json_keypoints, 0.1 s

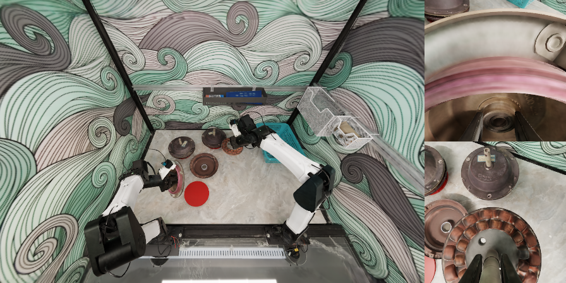R 418 -63 229, 51 27 -82, 40 -92 -5, 19. L 243 252 138, 38 -73 -57, -81 -56 19, 37. Camera -55 60 795, 65 0 -76, 0 -100 0
{"right": {"points": [356.6, -95.3, 327.2, 410.5, -45.5, 230.2, 426.1, -81.2, 228.5]}, "left": {"points": [197.4, 339.6, 206.2, 220.0, 235.8, 143.6, 265.8, 267.8, 132.9]}}

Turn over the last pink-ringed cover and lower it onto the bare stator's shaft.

{"right": {"points": [355.5, -55.5, 306.4, 417.7, -20.7, 209.3, 424.8, -39.4, 209.2]}, "left": {"points": [197.7, 337.7, 213.5, 237.4, 235.3, 164.1, 254.2, 245.6, 160.5]}}
